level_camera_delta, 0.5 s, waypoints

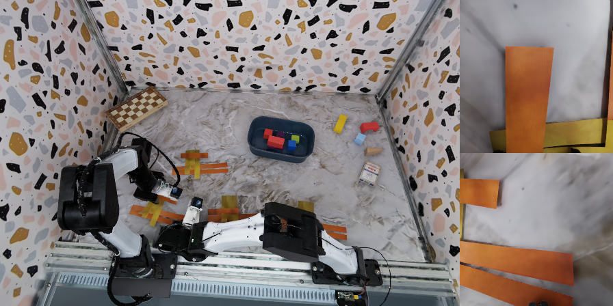R -176 877 274, -34 77 54, 88 47 -12, 0. L -270 876 381, 13 99 -7, -28 -3 -96, 39. Camera 893, -2 84 54, 100 2 0

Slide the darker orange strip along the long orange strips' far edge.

R505511502498502498500 L500497506502500500473
